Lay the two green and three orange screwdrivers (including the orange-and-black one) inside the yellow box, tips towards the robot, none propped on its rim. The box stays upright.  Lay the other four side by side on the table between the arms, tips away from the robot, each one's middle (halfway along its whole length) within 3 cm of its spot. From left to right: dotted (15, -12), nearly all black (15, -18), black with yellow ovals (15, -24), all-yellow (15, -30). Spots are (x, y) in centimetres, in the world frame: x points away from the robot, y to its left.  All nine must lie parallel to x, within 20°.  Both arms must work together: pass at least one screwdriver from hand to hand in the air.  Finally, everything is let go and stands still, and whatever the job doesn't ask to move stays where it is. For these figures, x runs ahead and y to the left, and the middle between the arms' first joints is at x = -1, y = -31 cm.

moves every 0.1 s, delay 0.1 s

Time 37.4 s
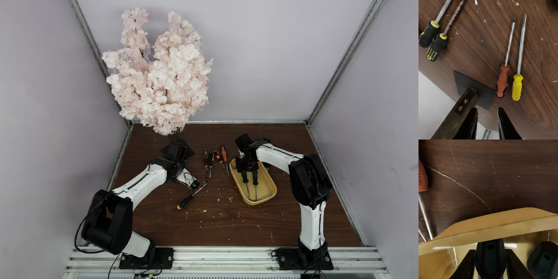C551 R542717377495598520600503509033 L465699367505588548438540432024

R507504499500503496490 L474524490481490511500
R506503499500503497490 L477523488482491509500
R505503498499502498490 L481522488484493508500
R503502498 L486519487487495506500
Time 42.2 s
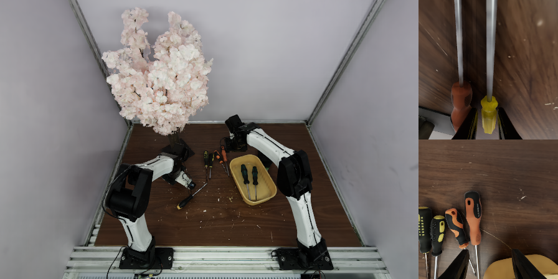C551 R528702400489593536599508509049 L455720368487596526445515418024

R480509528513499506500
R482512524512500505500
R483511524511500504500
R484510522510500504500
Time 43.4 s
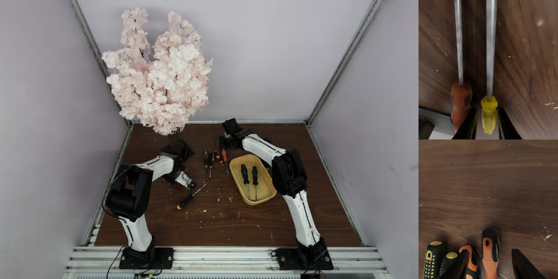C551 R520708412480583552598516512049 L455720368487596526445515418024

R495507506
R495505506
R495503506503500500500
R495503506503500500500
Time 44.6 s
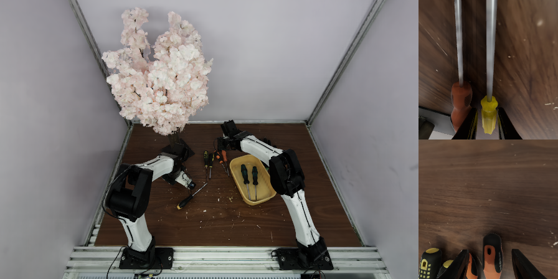C551 R518710413481582554598515512049 L455720368487596526445515418024

R500496501
R500496501
R500497500
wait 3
R500505500
R500511499
R501515499
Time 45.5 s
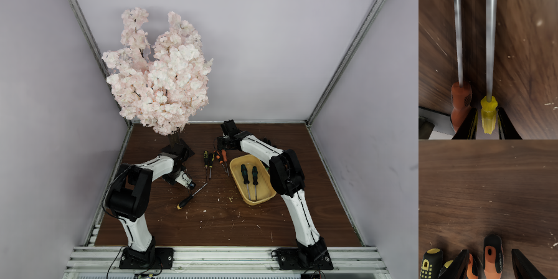C551 R518710413480581555598515512049 L455720368487596526445515418024

R501521498
R502525496
R502525496
R502524496
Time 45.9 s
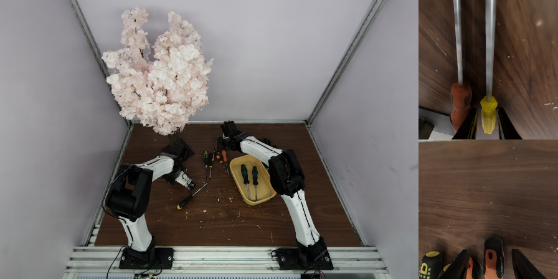C551 R518711414480580556598516513049 L455720368487596526445515418024

R503525496
R502525496
R503524496497501499500
R503525495497501499500
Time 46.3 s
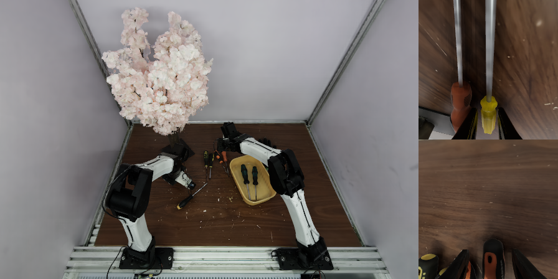C551 R518713414479580557598516513049 L455720368487596526445515418024

R503526494497501499500
R503524494497501499500
R503521495497501498500
R503519495497501499500
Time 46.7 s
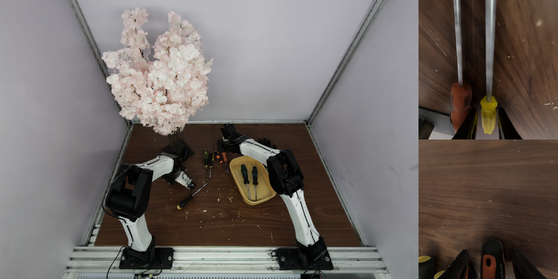C551 R518716414479580557598516513049 L455720368487596526445515418024

R503517495497501499500
R503517495497501499500
R503517495497501499500
R503516495497501499500
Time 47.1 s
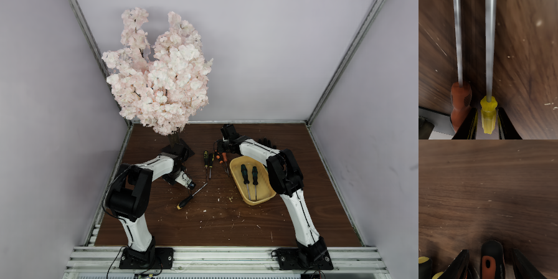C551 R518717414480580557598516513049 L455720368487596526445515418024

R502511496
R501504498
hold
R500498500
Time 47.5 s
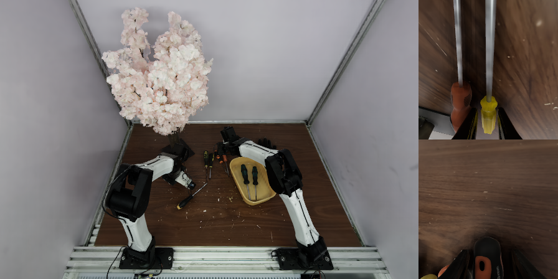C551 R519721413481582554598515512049 L455720368487596526445515418024

R500498500
R500498500
hold
R500498500
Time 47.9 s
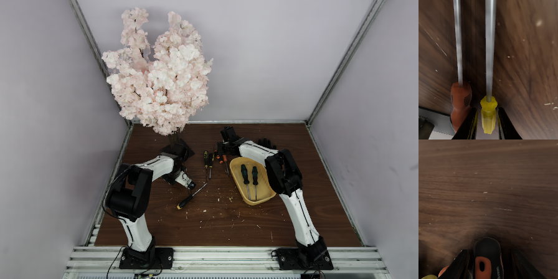C551 R519721413481581555598516511049 L455720368487596526445515418024

hold
R500498500
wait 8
R500499500500500500465 L500500500500500500483
R500498500500500500465 L500500500500500500483
R500499500500500500482 L500500500500500500492
R500499500500499500486 L500500500500500500492
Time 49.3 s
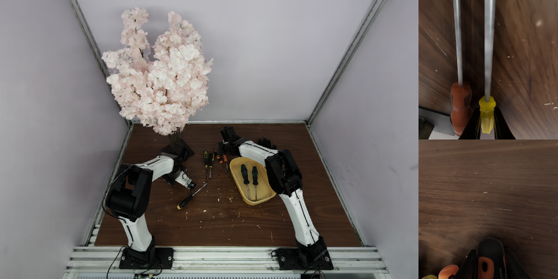C551 R519721413481581555598516511030 L455720368487596526445515418015

R500498500500499500486 L500500500500500500492
R500499500500500500486
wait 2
R497486500 L500488500
R495473500 L500476500
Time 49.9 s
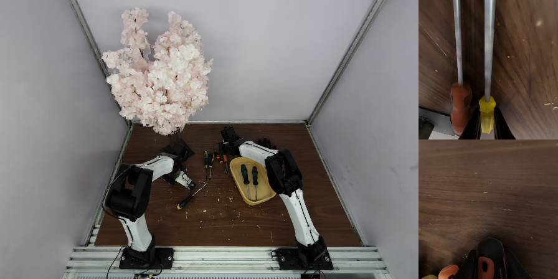C551 R519721413481582555598516511030 L455720368487596526445515418015

R494456500 L502464500500499500490
R492440502 L504453500502498500490
R494439503503500501490 L511454494503492500490
R498443501503500501490 L518461484502487500490
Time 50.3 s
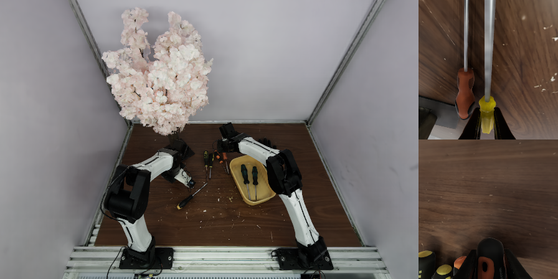C551 R517713413481583553598515512030 L455713368486596524445513417015

R501449499 L523473475500480500490
R502455499 L522480471500475500490
R506461496 L521484472501470500490
R510465494502502501490 L521485473501468500490
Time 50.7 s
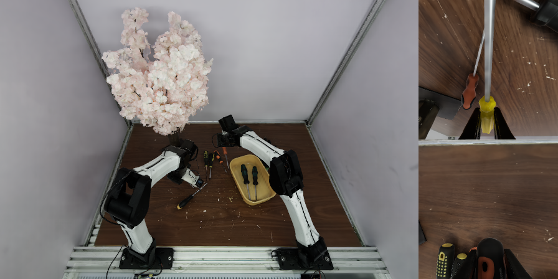C551 R517703413481583553598515512030 L463708360482596520458510410015

R513468491502502501490 L521486474502467500490
R515472491503502500490 L521490473501467501490
R518478491503503500490 L521495471500467501490
R519483491503503500490 L521497471499467501490
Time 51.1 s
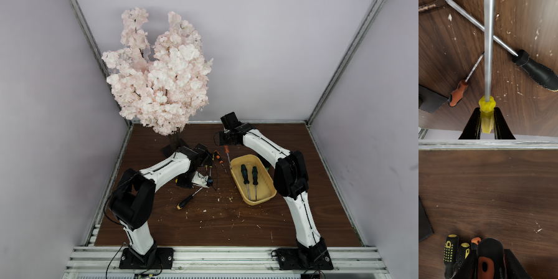C551 R519696409482583553598514512030 L471705352477596514483511402015

R519485492503503500490 L522496471499466501490
R518483495505504501490 L523495471499466500490
R524482493506506500490 L524495470499466500490
R530482490506508499490 L524495468499467499490
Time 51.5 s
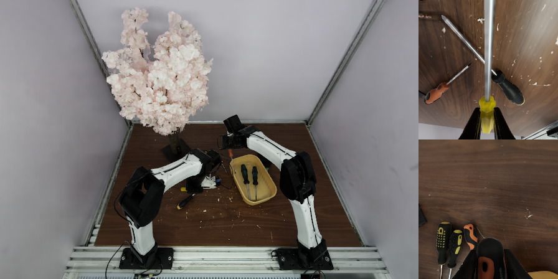C551 R524697403485585550599511511030 L478705344472596506512510401015

R534482487507509498490 L525495468498467499490
R535483488507511498490 L525495468498467499490
R535485488507511498490 L526496468498467499490
R535487488507512497490 L526496468498467499490
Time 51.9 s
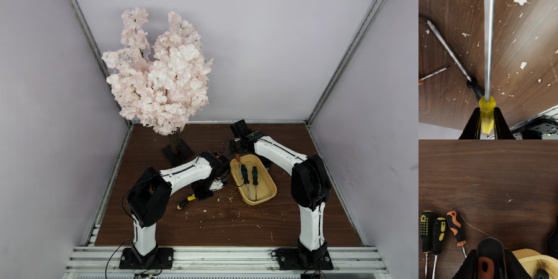C551 R534696395492585552600506504030 L486705335473596497539509408015

R535491487506512497490 L526496468498467499490
R536493487506512497490 L526495468498467499490
R534496488506510498490 L527496468498467499490
R533500489506509498490 L527496468497467499490
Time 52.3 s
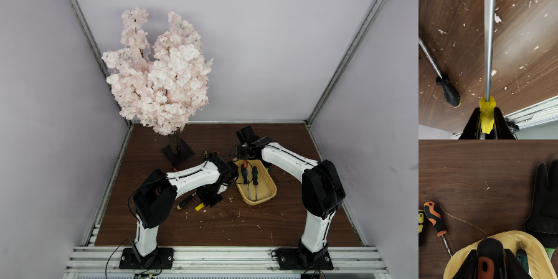C551 R544697387501585552600501496030 L494705326476597489564507423015

R526505494506508499490 L528497468497468499490
R520509498506507500490 L528497469497468499490
R511511504506505501490 L527499470498468499490
R507512507506504501490 L527501472499467499490
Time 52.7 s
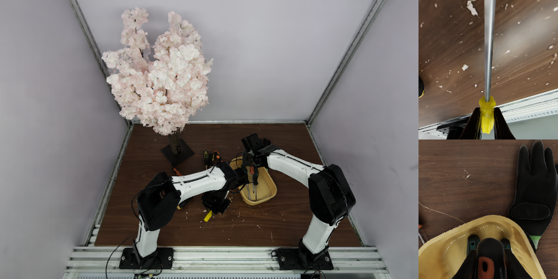C551 R551702382507585552600497491030 L502705317482596481583505444015

R504509510507503502490 L526506476499467498490
R503511511506503502490 L524509478499468498490
R503513510505503502490 L519514482499469498490
R503515509504503501490 L516515485499470498490
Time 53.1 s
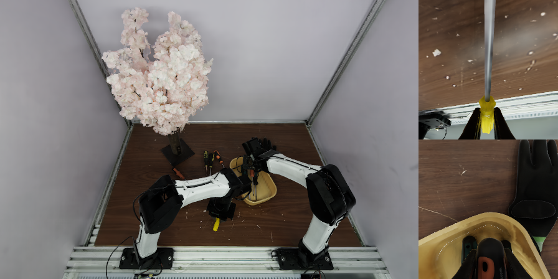C551 R552706381507584554600498490030 L508707309489596476595504470015

R503517508503503500490 L513515490500475497490
R504519507502503500490 L512514494500480497490
R504517507502503500490 L511511497501487496490
R504515507502503500490 L510509498501492496490
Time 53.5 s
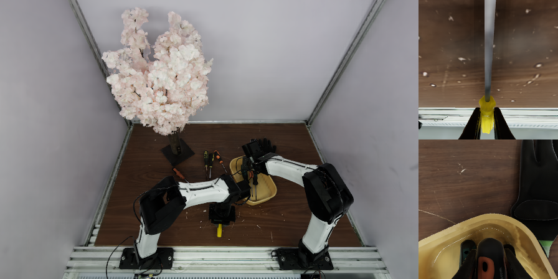C551 R552710382506583555599499490030 L510714306494596474600504492015

R504511507502503500490 L507506498501495497490
R504508506502503500490 L506505498501497498490
R504507505 L504506498
R505506504 L503507497
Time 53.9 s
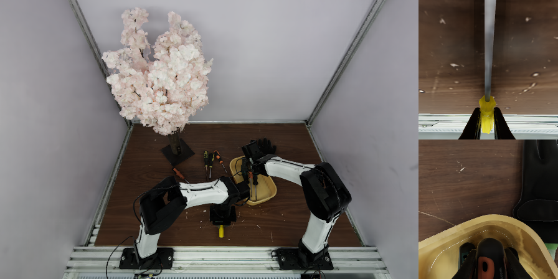C551 R551712383506583556599500490030 L512716307497597475600502497015

R505507504 L502508497
R505507504 L501509497
R504506503 L501508496
R504503502 L501506496
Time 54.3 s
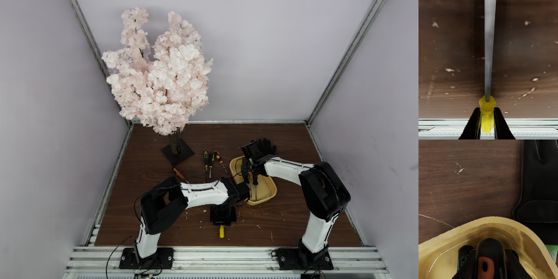C551 R552713383507582557599500488030 L512718307498597475600501498015

R502501501 L501504497
L501503497
L500502496
L500502496
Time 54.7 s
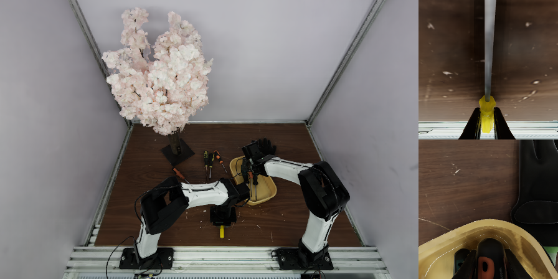C551 R552714384508582557599500487030 L512719307499597475600501498015

L500502497
L500501498
hold
hold
